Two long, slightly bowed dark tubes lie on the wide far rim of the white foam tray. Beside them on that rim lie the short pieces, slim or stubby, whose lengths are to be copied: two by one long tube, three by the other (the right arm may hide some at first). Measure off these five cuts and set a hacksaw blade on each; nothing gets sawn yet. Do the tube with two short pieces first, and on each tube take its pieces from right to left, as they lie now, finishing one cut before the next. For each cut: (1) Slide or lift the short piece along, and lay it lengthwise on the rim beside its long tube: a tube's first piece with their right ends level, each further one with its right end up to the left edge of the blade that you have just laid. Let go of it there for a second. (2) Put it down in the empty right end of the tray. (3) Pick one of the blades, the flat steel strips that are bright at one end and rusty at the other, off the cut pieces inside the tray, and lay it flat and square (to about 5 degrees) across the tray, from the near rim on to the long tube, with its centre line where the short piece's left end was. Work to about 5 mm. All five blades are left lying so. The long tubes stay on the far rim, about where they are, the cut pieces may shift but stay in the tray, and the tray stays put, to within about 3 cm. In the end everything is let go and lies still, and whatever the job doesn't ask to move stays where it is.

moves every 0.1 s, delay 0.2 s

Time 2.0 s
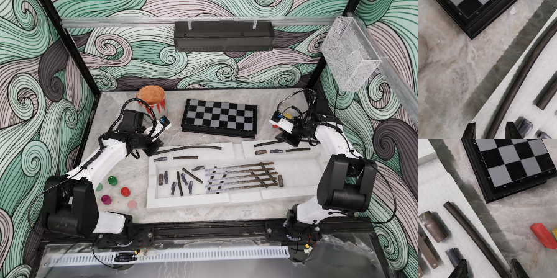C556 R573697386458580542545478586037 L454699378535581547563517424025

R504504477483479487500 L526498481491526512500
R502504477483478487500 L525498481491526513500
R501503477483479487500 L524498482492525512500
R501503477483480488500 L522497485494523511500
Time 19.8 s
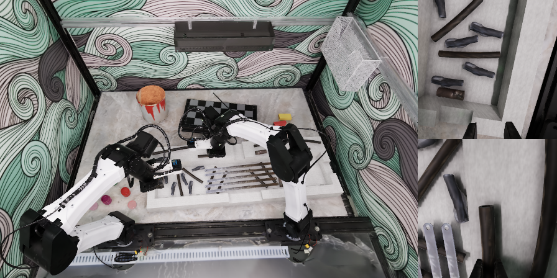C556 R503717371475597499496500600009 L459700333530595507524500403023

R517461499501502501492 L513501508503500499494
R531470496501502502492 L524502511504500499500
R542475497502503503492 L532504512
R546483496502504503492 L534504513503499500500
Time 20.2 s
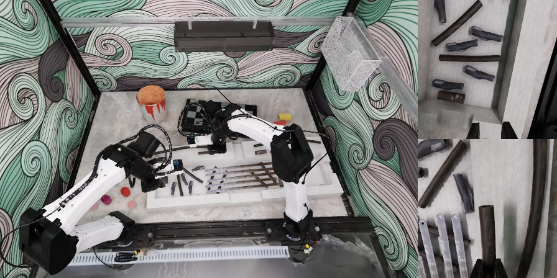C556 R505709371476597498496501600009 L461700333530595508523501403018

R546491492501503502492 L535501515503498499500
R542495491500502502492 L535497516504497498500
R542496490 L538496516504498498500
R533494493501501503492 L531496514503498498500
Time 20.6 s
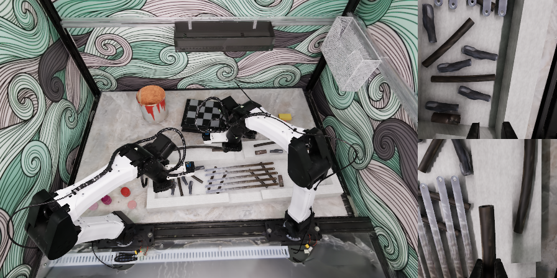C556 R519705371477597500501500600009 L470703334529596506520500402018

R533494492501501504492 L530498514503498499500
R534495491501501504492 L531498513503498499500
R540497490501501504492 L536499512503499499500
R533496492501501503492 L531498511503499499500
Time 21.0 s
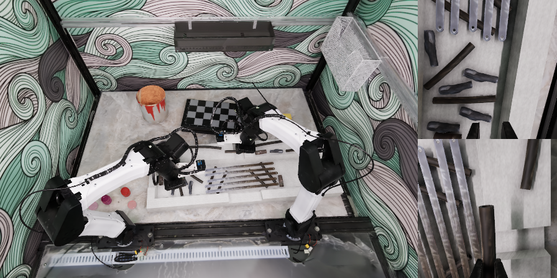C556 R532706369477597500504501600009 L478704336529596505519500402018

R532496492501500503492 L530499512503498499500
R533496490501500503492 L532499511503499499500
R539498487500501503492 L536500511
R532497488500501503492 L530500510
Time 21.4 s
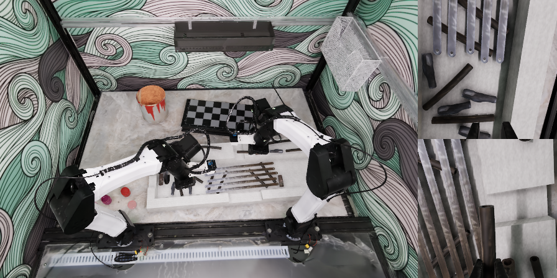C556 R544706369477597502507500600009 L487705337528596505518500402018

R531497488500500503492 L530500511502499499500
R533498487499500503492 L532500511
R538499485499500503492 L537501511502500499500
R531499486 L530501509
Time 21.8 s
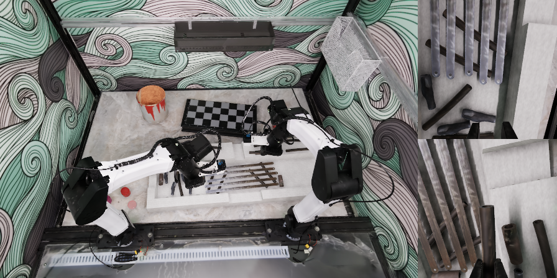C556 R557707368477597503510500599009 L495706338528596504516500401018

R529499485500499503492 L529501509502500500500
R531499485500499503492 L531501509
R538499485499500503492 L536502509502500500500
R530498486 L528504507
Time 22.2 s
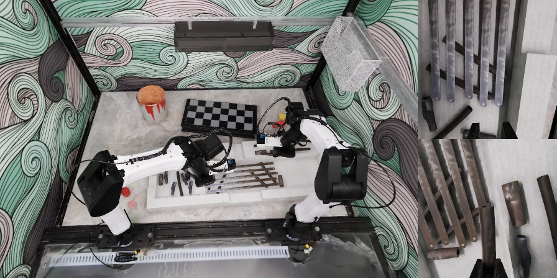C556 R569707367477597503513500599009 L504707340528596504515500401018

R528499487500499503492 L527504507501500501500
R530500488500499502492 L529504508
R537501489500501502492 L534504508501500501500
R530501490 L527505506
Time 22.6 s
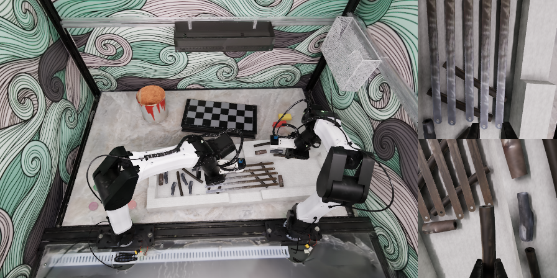C556 R582708365477597504516499599009 L513708341528596504513500401018

R528506493500499502492 L528506506501500502500
R530509497502499501492 L532507507501501501500
R530511499 L534508507
R524520502504500500492 L528514506502500500500
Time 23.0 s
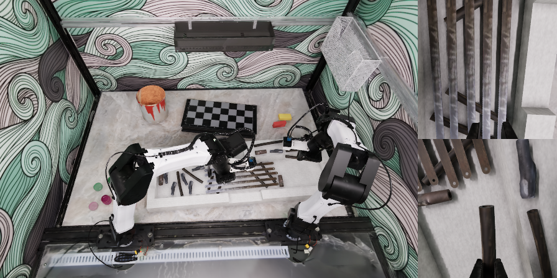C556 R593709363477597505519499598009 L522709343528596503512500401018

R514526504504499499492 L520517505
R507529503504499499492 L517518506502499499500
R503522500 L516512507
R501518499501500501492 L513512507502499498500
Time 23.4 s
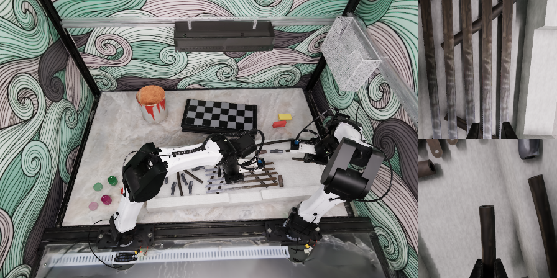C556 R601714364478597508519497598009 L529712344528596503511500401018

R500516498 L510513505
R498518495499500502492 L508517504
R498517493498501502492 L506519503
R498514494 L504520502
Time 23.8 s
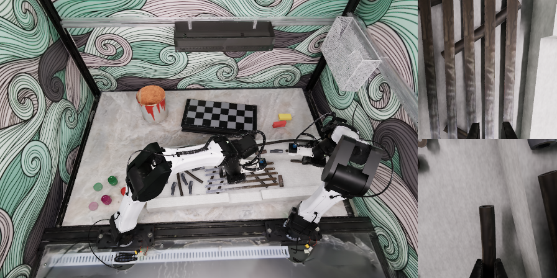C556 R601721365479597509518495598009 L531715345530595504511501401018

R498511494 L503518501
R497509492498501502492 L502517501
R496509491496501503492 L500518500500500503500
R495509489496501503492 L499519499500500503500
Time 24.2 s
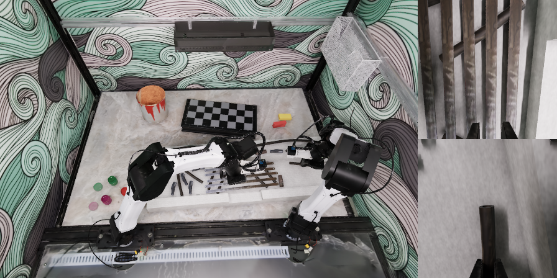C556 R601725365478597509517495598009 L532718345530595504511501401018

R495508489496501503492 L499518499500500503500
R496505490497501503492 L499515500
R497504492497501502492 L501513501
R497504492497501502492 L501512501
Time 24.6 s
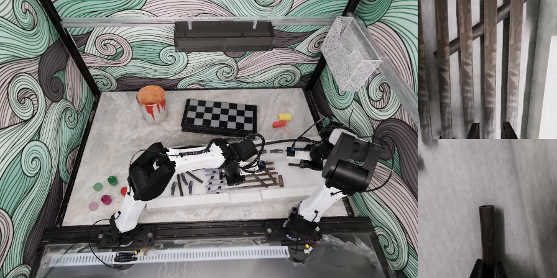C556 R601726364477597507517497598009 L531720345529596504511500401018

R497503492498501502492 L501512501
R497503492498501502492 L501512501
R497502493498501502492 L501510500
R498501495 L500506500
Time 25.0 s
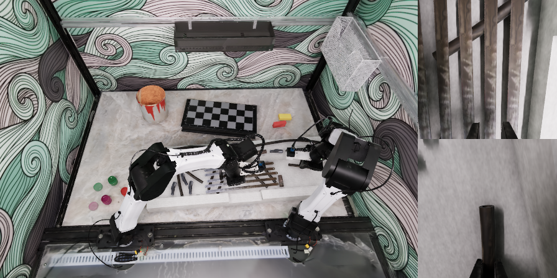C556 R600727363477597506517498598009 L531721345529596504511500401018

R498500497
R498500497
R498499498
R499499499
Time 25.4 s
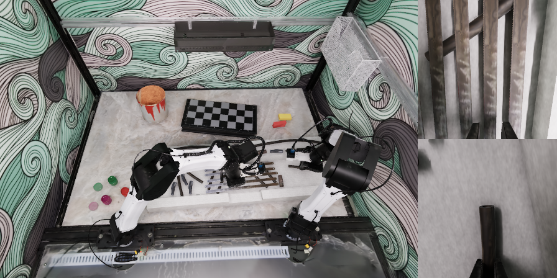C556 R600727362477597505518499598009 L531723345527596504511501401018

hold
hold
hold
hold
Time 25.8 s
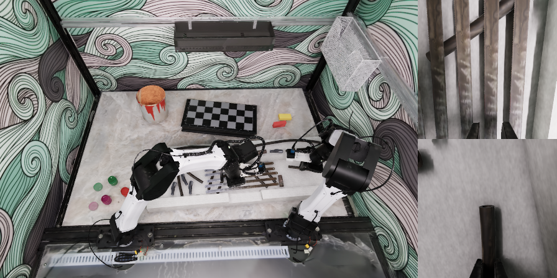C556 R600727361476597504518500598009 L531723345527596504511501401018

hold
hold
R500499501500500500514
R500499501500500500510
R500499501500500500507
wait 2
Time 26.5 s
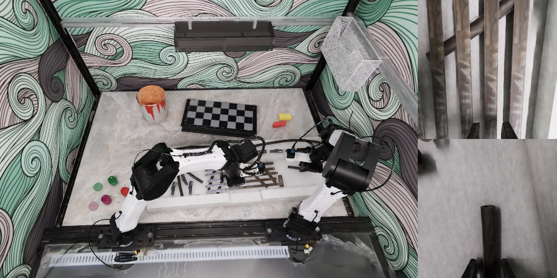C556 R600727361475597504518500598019 L531723345527596504511501401018

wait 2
L499503500499500501500
L499506499
L498509499499500502500
L498509499
L498512499499500503500
